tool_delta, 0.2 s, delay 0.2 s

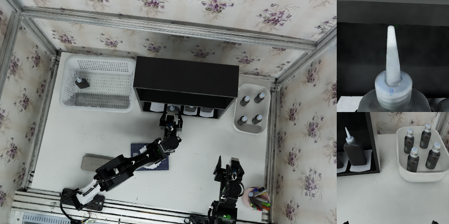R 267 1286 87, 19 42 89, 98 0 -21, 70. L 32 1355 321, 10 8 99, 99 -6 -10, 53. Camera 1481, 1 97 23, 100 -1 0

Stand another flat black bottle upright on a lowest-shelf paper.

R500500500500500500501 L466499527499495508495
